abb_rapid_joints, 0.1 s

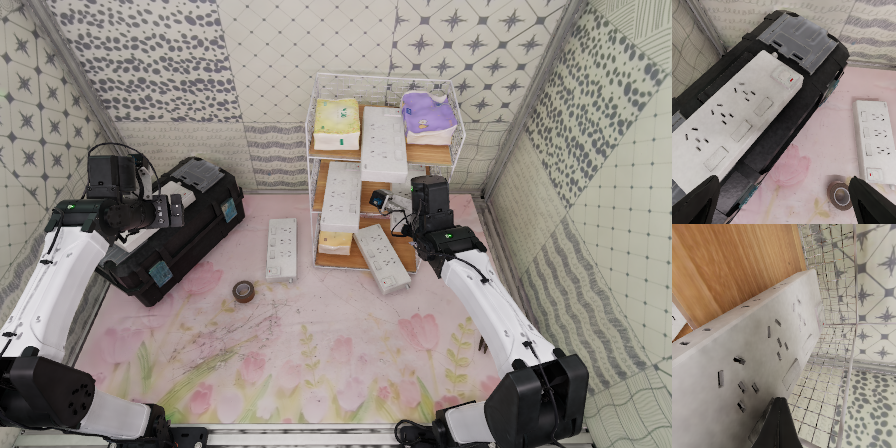R joints 14 80 75 -26 21 -65, 426 -261 295, 85 -15 -50, 44 -32 84, 0. L joints 0 85 92 -52 -6 -4, 407 323 295, 69 8 -72, 11 -99 0, 92. Camera -119 -64 890, 63 -1 -77, 0 -100 0
T_ROB_R: MoveAbsJ [14.2,80.3,74.9,-26.0,20.5,-64.8], vmax, fine, tool0;
T_ROB_R: g_MoveTo 0.0;
T_ROB_L: MoveAbsJ [-0.5,85.4,91.5,-51.6,-5.9,-3.7], vmax, fine, tool0;
T_ROB_L: g_MoveTo 92.4;

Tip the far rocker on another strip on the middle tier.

T_ROB_R: MoveAbsJ [14.0,80.0,71.1,-21.4,20.4,-64.7], vmax, fine, tool0;
T_ROB_L: g_MoveTo 92.9;
